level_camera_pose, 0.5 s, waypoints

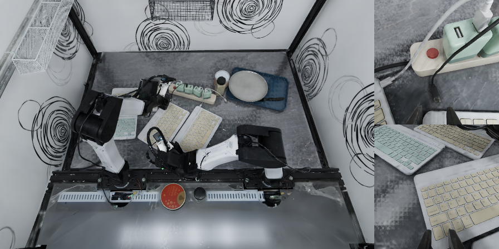R -119 793 302, -54 53 65, 77 0 64, 21. L -108 808 565, 37 68 63, 86 0 -50, 26. Camera 854, -1 89 45, 100 1 0
R470698325446553565577500564021 L473702391537568563586500450026

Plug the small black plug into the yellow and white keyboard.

R453697336439556556568500574022 L475707396515568572598501479019
